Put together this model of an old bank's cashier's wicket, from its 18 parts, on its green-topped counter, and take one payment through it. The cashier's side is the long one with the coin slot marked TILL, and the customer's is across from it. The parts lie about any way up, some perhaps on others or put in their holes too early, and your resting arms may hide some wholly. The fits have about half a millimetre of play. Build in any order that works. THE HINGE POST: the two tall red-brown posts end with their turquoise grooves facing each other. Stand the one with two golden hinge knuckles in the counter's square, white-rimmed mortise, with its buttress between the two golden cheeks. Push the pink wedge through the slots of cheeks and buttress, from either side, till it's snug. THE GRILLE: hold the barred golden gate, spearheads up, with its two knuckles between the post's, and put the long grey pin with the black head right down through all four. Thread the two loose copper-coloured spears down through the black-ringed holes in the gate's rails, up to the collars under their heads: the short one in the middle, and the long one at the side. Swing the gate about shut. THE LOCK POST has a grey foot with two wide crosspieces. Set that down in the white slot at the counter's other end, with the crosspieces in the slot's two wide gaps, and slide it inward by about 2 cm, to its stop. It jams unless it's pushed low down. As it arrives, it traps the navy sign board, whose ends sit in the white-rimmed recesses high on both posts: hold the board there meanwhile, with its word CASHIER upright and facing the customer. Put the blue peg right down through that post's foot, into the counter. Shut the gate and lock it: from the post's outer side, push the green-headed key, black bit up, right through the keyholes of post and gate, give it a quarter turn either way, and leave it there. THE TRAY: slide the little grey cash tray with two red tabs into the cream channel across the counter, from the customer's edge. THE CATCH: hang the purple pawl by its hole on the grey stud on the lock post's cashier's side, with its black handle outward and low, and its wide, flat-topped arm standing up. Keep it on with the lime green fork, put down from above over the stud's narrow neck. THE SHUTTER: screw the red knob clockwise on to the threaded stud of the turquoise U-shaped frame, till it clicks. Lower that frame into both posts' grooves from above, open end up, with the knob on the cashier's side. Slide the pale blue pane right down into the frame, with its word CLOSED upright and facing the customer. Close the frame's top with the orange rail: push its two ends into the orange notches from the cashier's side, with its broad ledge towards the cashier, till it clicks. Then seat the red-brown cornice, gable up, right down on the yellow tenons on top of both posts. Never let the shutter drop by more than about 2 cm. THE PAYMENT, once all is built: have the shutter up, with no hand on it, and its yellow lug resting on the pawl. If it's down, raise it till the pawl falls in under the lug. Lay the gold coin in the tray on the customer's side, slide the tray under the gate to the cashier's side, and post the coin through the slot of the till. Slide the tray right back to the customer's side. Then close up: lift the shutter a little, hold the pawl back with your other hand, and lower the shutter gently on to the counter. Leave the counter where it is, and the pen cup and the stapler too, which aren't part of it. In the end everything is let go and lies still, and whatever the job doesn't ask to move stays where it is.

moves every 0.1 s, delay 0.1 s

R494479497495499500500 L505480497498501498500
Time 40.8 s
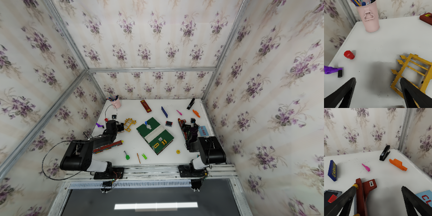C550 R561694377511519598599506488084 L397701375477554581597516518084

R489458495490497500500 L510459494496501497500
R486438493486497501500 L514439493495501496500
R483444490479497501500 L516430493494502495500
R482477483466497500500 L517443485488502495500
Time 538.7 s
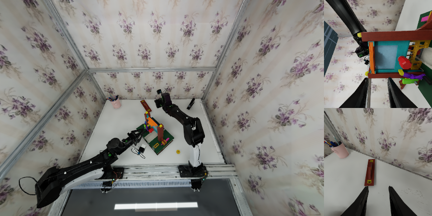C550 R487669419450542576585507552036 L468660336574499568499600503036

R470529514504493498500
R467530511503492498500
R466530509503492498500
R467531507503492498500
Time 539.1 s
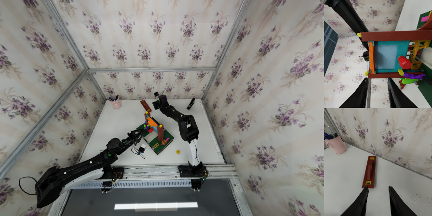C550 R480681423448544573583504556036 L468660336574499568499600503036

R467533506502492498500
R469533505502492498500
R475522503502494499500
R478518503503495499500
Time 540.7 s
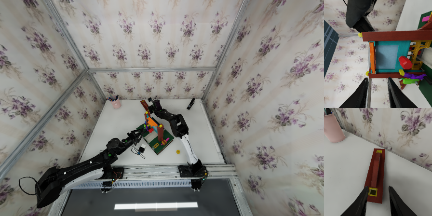C550 R466704428445547569578501562036 L468660336574499568499600503036

R490503500502497501500
R491504499
R491505499
R491506499
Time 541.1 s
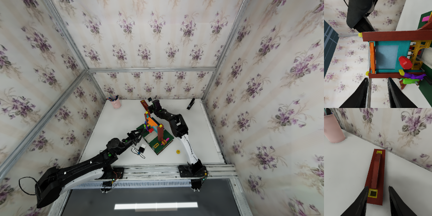C550 R466703429444546569578501562036 L468660336574499568499600503036

R492505498
R494503498
R497499499
R499498501
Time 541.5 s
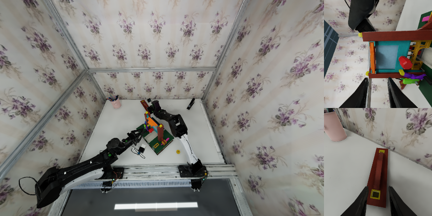C550 R464705428443546568577500564036 L468660336574499568499600503036

hold
hold
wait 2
R497506506
R492511511
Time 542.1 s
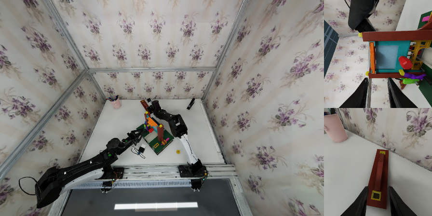C550 R463704429442545568576500565036 L468660336574499568499600503036

R490515513498501500500
R491519510496501500500
R493518506495501499500
R494515504495501499500
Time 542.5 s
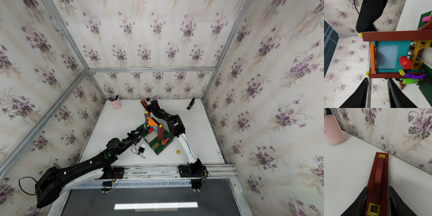C550 R460707434442543569576500565036 L468660336574499568499600503036

R495512503495501499500
R495511502496501499500
R496512501496501499500
R496513501495501499500
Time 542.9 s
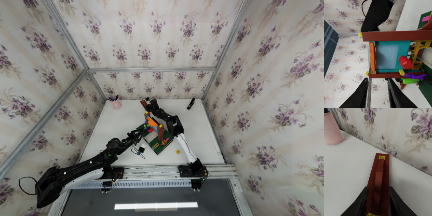C550 R458708436441543569576500565036 L468660336574499568499600503036

R496514501495501499500
R497512500495502499500
R499511498495502499500
R501510496496502499500
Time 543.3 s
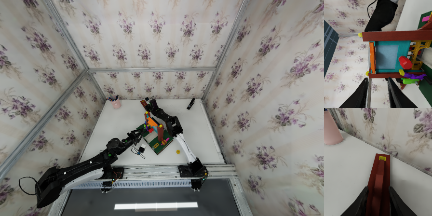C550 R456710438441543569576501565036 L468660336574499568499600503036

R501508497496501499500
R502508497496502499500
R502507497497502499500
R501506498497501499500
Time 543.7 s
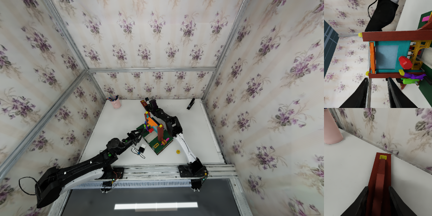C550 R456710437442544568576501565036 L468660336574499568499600503036

R501505498
R501505498
R501503500
hold
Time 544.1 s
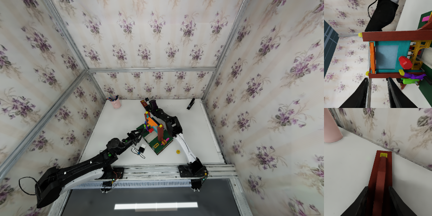C550 R456711437442546567576502564036 L468660336574499568499600503036

hold
hold
hold
hold
hold
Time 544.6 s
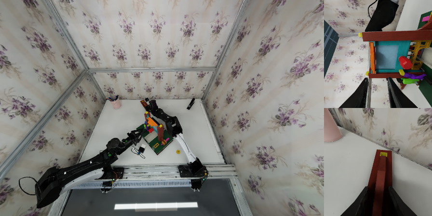C550 R457712437442546567577502564036 L468660336574499568499600503036

hold
R500498500
R500498500
R501499500501500501464
R501500500501500501464
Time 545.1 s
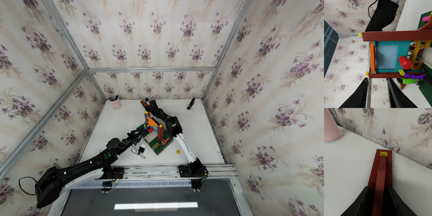C550 R457712437442546567577502564026 L468660336574499568499600503036

R501500500501500500485
R503504499500500499487
R503503499500500499487
R503503499500500499487
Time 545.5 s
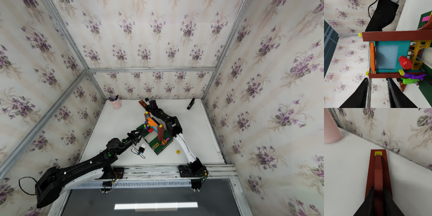C550 R456712437442545568577503564013 L468660336574499568499600503036

R502502499
R502500500
R502500499
R502501499
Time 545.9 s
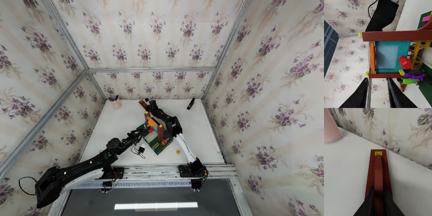C550 R456712437442545568577503564013 L468660336574499568499600503036

R503496498
R503492497
R506484495
R508476493
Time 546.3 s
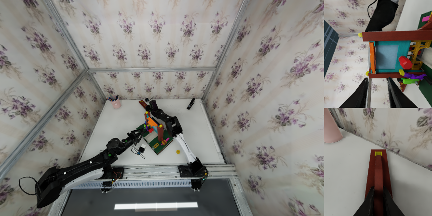C550 R456712437442544568577502564013 L468660336574499568499600503036

R510467492
R511457494499501500490
R508460497
R504462500502501502490
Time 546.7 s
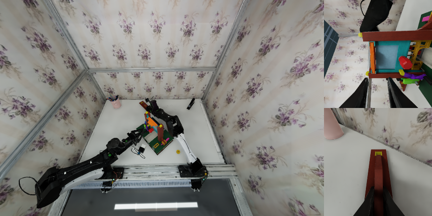C550 R459711433443549566577503564013 L468660336574499568499600503036

R501466503504500503490
R501469503504500503490
R501469504504500503490
R500467504505500503490
